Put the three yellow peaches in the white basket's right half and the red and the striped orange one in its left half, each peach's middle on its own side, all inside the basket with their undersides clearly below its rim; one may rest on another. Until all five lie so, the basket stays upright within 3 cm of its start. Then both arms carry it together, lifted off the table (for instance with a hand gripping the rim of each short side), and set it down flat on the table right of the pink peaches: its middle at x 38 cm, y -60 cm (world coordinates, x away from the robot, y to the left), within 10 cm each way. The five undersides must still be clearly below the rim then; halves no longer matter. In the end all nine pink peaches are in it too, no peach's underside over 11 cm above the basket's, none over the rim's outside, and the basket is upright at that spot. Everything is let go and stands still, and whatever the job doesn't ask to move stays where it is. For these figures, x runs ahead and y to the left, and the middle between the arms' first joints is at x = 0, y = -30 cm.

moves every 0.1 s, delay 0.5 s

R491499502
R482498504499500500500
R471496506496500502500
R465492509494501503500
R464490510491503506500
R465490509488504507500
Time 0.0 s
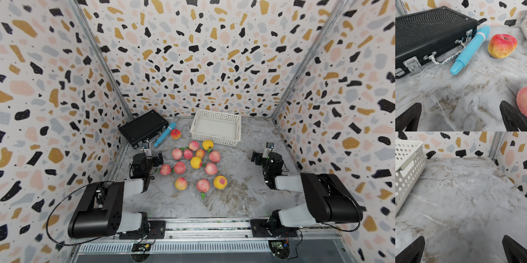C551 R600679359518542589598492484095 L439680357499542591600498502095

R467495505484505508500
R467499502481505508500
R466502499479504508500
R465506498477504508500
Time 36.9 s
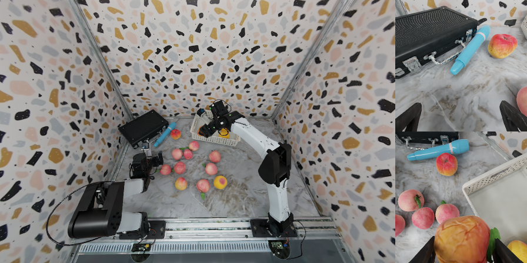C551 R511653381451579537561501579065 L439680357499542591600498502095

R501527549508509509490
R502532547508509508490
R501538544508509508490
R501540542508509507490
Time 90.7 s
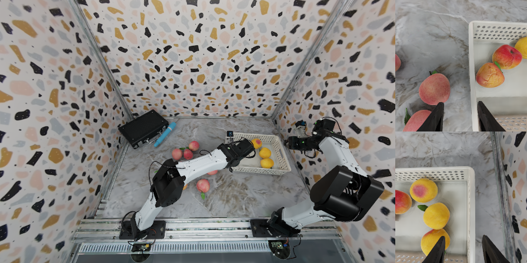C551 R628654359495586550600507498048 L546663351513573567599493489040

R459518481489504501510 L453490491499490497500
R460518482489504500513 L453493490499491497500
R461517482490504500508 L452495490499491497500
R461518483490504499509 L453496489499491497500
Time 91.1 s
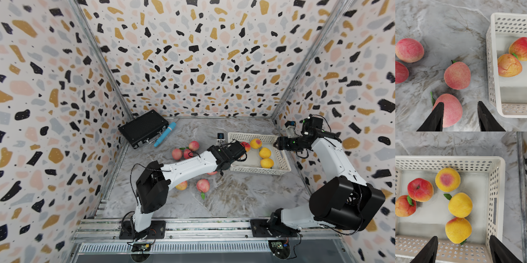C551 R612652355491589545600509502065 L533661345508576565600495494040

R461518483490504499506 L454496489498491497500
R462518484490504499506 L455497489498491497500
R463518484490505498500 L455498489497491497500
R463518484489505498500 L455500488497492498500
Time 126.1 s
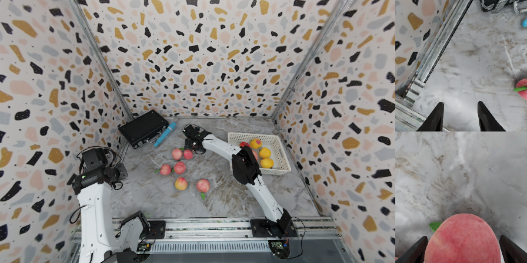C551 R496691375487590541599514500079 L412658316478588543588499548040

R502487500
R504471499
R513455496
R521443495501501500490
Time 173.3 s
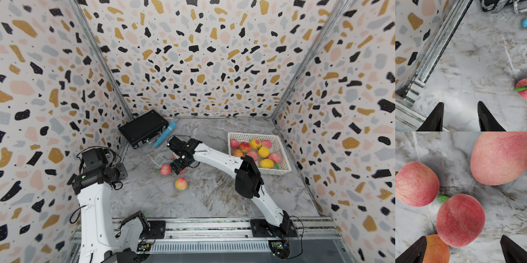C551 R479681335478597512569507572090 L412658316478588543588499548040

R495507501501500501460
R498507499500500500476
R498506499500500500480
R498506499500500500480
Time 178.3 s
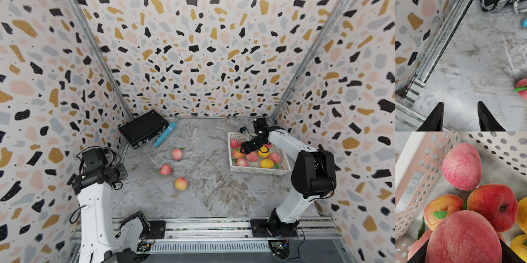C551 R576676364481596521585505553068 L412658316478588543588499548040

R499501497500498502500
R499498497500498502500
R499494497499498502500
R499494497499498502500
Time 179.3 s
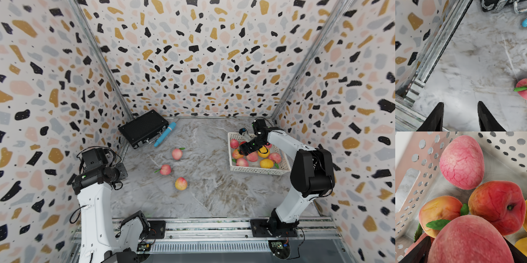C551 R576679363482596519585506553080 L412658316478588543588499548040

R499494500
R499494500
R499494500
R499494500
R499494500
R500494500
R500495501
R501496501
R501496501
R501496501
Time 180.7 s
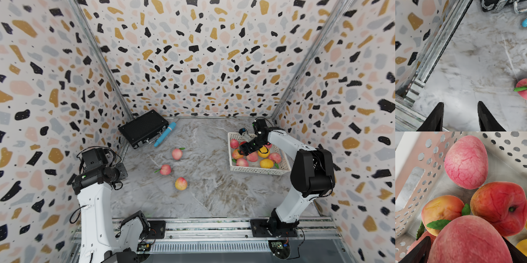C551 R575678363479596518583508555080 L412658316478588543588499548040

R500496501
R500497501
R500497501
R500497500
R500497500
R502479500
R503461500
R500442498
R497433492500501500500
R486447481496501500500
R477464473493501500500
R467485466491502499500
R462495466491503498500
R462500470493505498500
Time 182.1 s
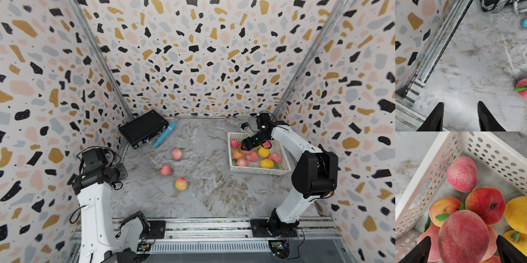C551 R576665366479595522584506554080 L412658316478588543588499548040

R465502474494506497500
R466506475495507497505
R466510475495507496505
R467512476495508496500
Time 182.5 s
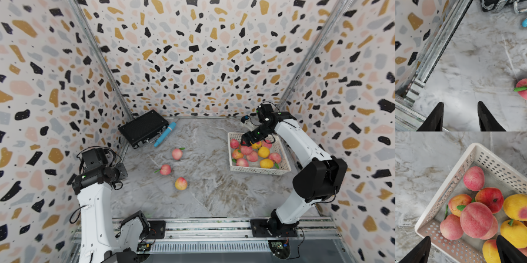C551 R568652360477595521583508556080 L412658316478588543588499548040

R467512478496508496500
R467513479496508496500
R467515479497508496500
R466516480497508496500
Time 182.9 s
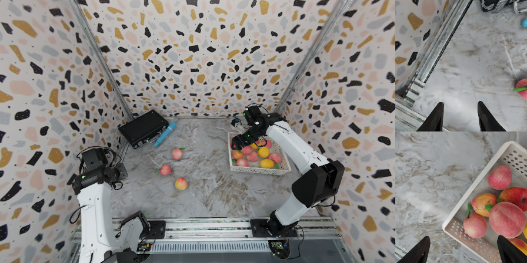C551 R555650353477596516583510556083 L412658316478588543588499548040

R466518481497508496500
R465520483497508495500
R465522485497508495500
R463522486497508495500
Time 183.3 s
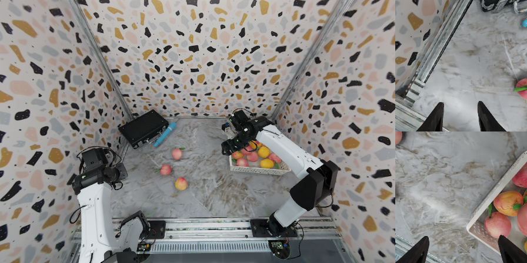C551 R542652345478597513584511554084 L412658316478588543588499548040

R462519488498508496500
R461516488499507497500
R461517487499507497500
R462518486499507496500
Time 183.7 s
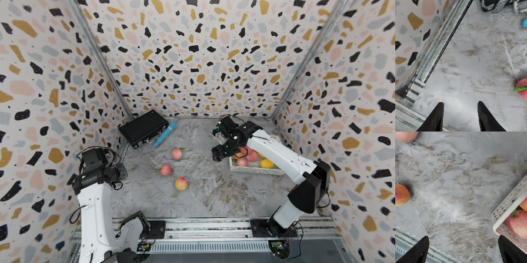C551 R530654337480597510585512552084 L412658316478588543588499548040

R461518486499507496500
R462519485499507495500
R464520484499507495500
R465520483499507494500
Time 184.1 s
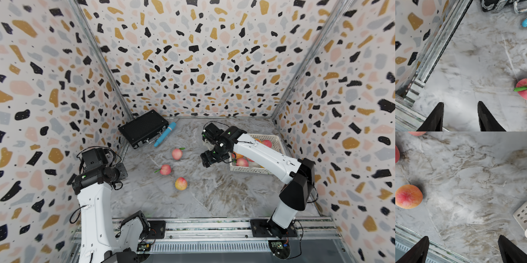C551 R518657331481598507586513549084 L412658316478588543588499548040

R467520483499507494500
R478518489499506494500
R482518490500505494500
R485518492500505494500
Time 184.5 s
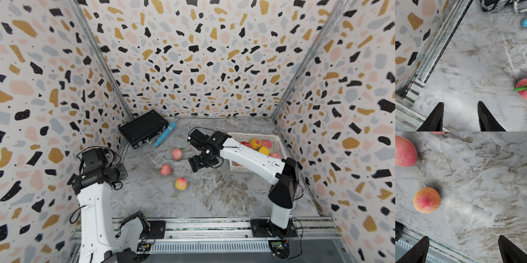C551 R504660325481598505587515547084 L412658316478588543588499548040

R483518492501505495500
R486518491501503494500
R489519493501503494500
R491519496501503494500
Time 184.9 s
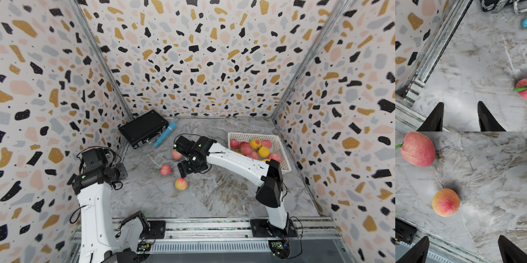C551 R493662319482598503588515545084 L412658316478588543588499548040

R493520497502503494500
R494520497502503494500
R494519496502502495500
R494518497502502495500
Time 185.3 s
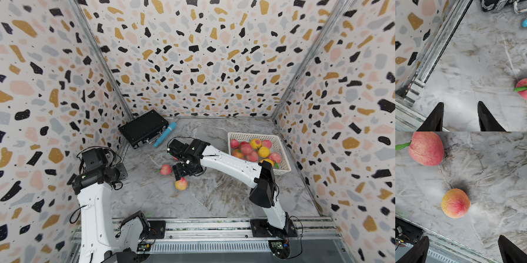C551 R487663316482598502589515543085 L412658316478588543588499548040

R493518498502502495500
R494518499502502495500
R497517499502502495500
R501516499502502495500
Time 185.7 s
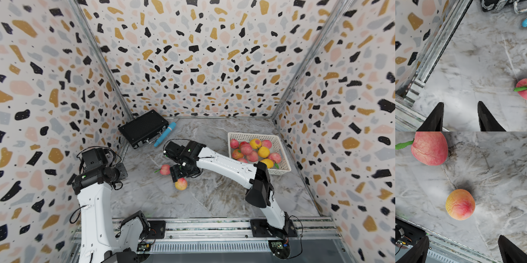C551 R485665315483598502589515543085 L412658316478588543588499548040

R501515500502502495500
R501515500502502495500
R501515500502502495500
R501515500502502495500
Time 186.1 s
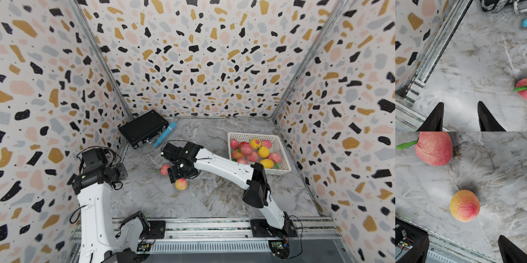C551 R482665314482598502589515542085 L412658316478588543588499548040

R501515500502502495500
R501515500502502495500
R501514500502501495500
R501511500501501496500
R501506501
R501502501
hold
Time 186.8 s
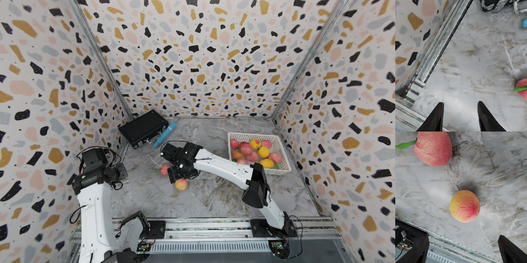C551 R482666314483599502590514541085 L412658316478588543588499548040

hold
R500508501
R500516500
R499529500
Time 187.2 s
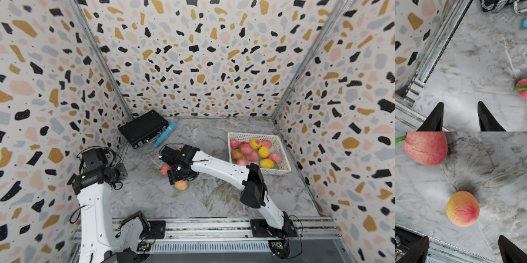C551 R482669314486599503591511541085 L412658316478588543588499548040

R497538500
R493538501
R490537502502499503500
R490534502502500503500
R491531502502500503500
R492523503502500503500
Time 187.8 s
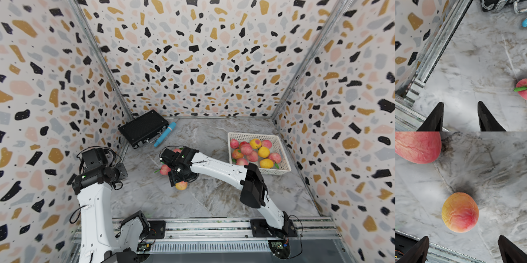C551 R483675314489599503591509540085 L412658316478588543588499548040

R493517503
R495510502501500502460
R497507501500500501460
R500506500500500500477
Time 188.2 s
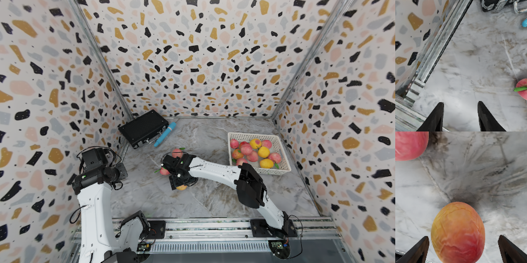C551 R482685313489599503591509541085 L412658316478588543588499548040

R501506500500500499480
R501506500500500499481
R501505500500500499481
R502487499
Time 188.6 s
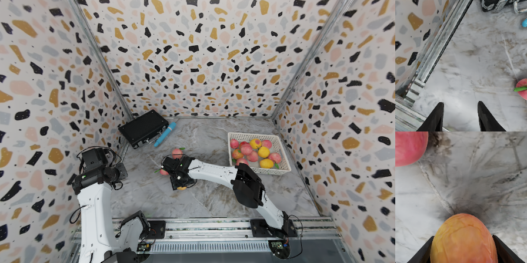C551 R480690314486599504591511541066 L412658316478588543588499548040

R504469499
R509448501
R514435502
R525436505
R534438508
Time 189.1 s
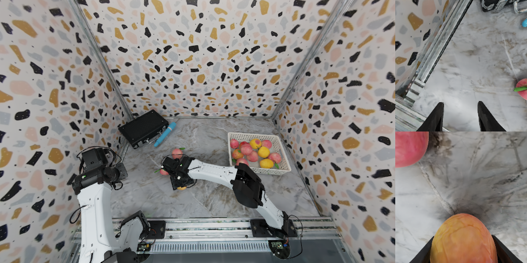C551 R480690314486599504591511541064 L412658316478588543588499548040

R542447513
R545455518501500501490
R545464517
R545472516500499500490
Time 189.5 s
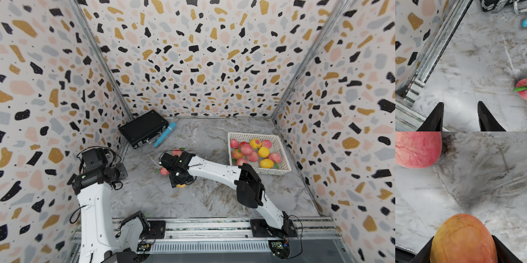C551 R480680314487599504591510541064 L412658316478588543588499548040

R544476515
R543477515500498501490
R543477515501498502490
R543478515501498503490
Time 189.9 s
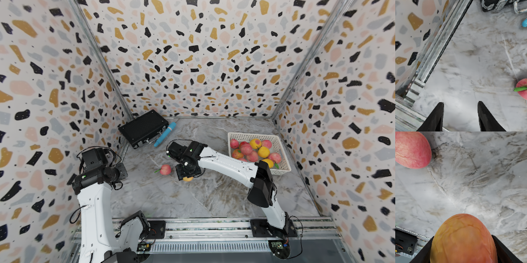C551 R491666318487599505592510539064 L412658316478588543588499548040

R543480514501498503490
R542481515501498503490
R542483514500497503490
R542484514500497502490
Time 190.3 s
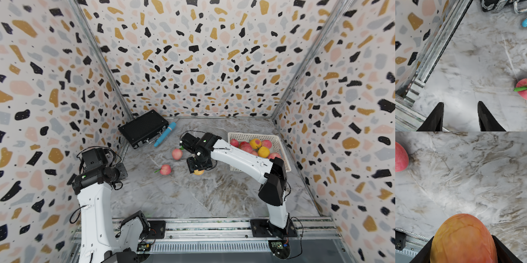C551 R502662324490599505593508537064 L412658316478588543588499548040

R542485513500497502490
R542486513500497502490
R542487512500497503490
R542487512500497503490
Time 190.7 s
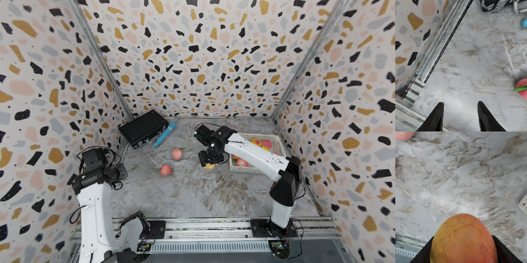C551 R516658330490599506594507535064 L412658316478588543588499548040

R542488511501496503490
R541488511501496503490
R540489511501496503490
R540490511501496503490
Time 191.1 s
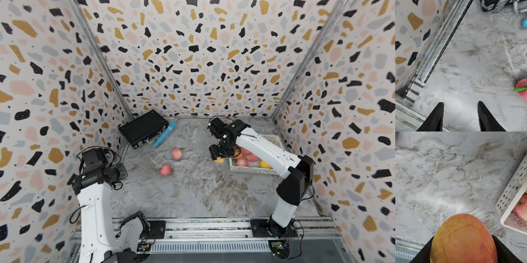C551 R530655338491599507594506532064 L412658316478588543588499548040

R539491511501496503490
R539491511501496503490
R538491511501496503490
R538492512502496503490
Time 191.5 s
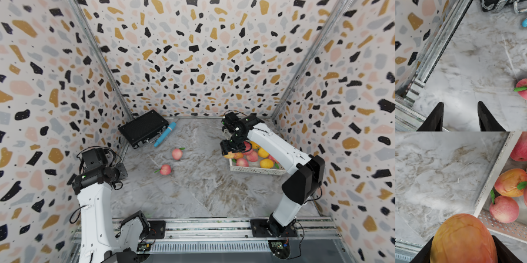C551 R544654345491599507595506531064 L412658316478588543588499548040

R537493514502496503490
R536494516502496503490
R535497518502496503490
R535502518501496503490
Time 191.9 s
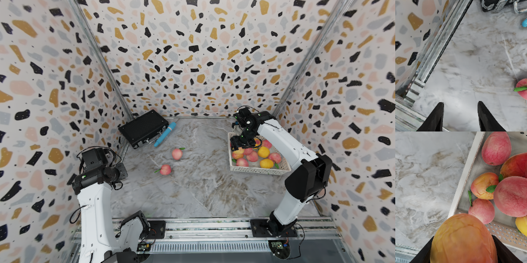C551 R556654350492599507595506529064 L412658316478588543588499548040

R534506518500496503490
R534507518501496503490
R532511519501496503490
R531514518502496503490
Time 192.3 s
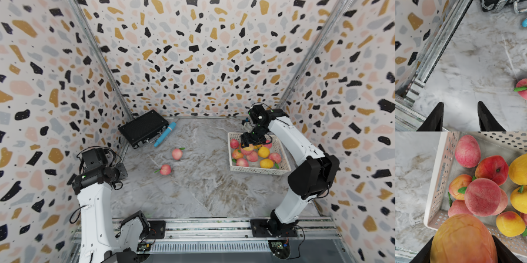C551 R571653356492599508596505528064 L412658316478588543588499548040

R527520519502496504490
R524525519503496504490
R517531517503496504490
R510533513503496504490
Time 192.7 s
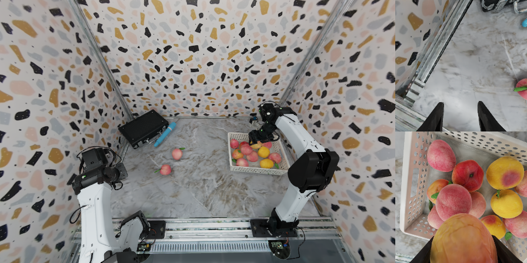C551 R584656362493599507596505527064 L412658316478588543588499548040

R504529509502497504490
R501524508503497503490
R500520508503498503490
R500519506503498503490
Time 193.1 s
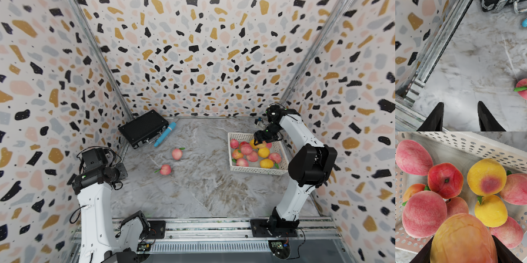C551 R594663367493600506596505527064 L412658316478588543588499548040

R500516504502498504490
R500514503502498504490
R499512502501498504490
R499512501501499503490
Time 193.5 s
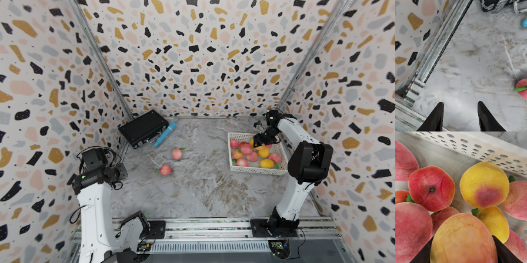C551 R596671369492600506596506528064 L412658316478588543588499548040

R499511500500499503490
R499510499500499503514
R500508498500499503514
R500507498499499503511
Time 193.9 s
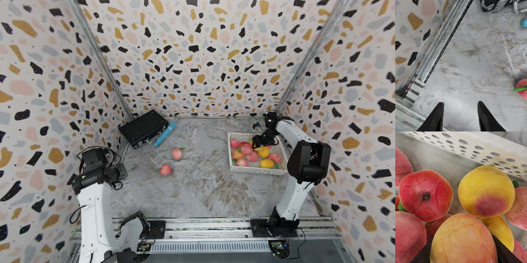C551 R596676370492599507596505529064 L412658316478588543588499548040

R500506497499499503500
R500506496499499503500
R500506496499499503500
R499502496499499503500
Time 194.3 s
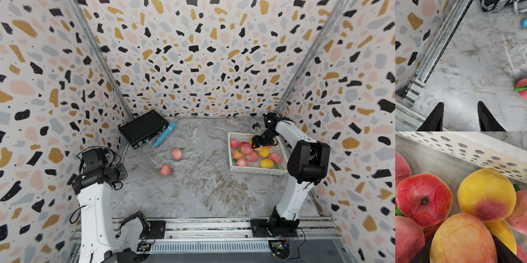C551 R596677371492599509596505529070 L412658316478588543588499548040

R499498495498499503500
R499498495498499503500
R500498496499499503500
R500499497499499503500
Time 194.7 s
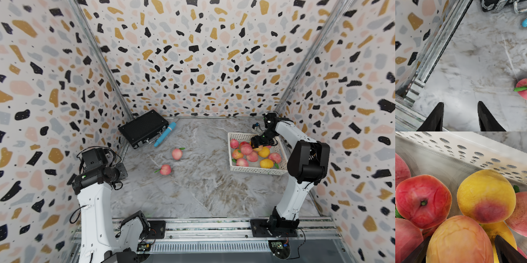C551 R596678371492599510596505529076 L412658316478588543588499548040

R499499497499499503500
R499499497499499503500
R499499497499499503500
R500499497499499503500
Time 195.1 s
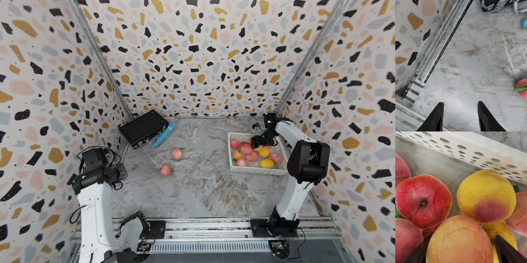C551 R596678371492599510596505529076 L412658316478588543588499548040

R500499497499499503500
R500499498
R500499498
R500499498
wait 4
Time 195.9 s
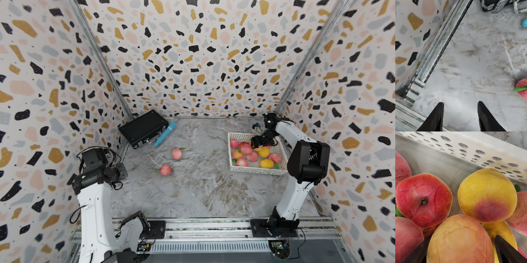C551 R596678371492599509595505529076 L412658316478588543588499548040

hold
hold
hold
hold
hold
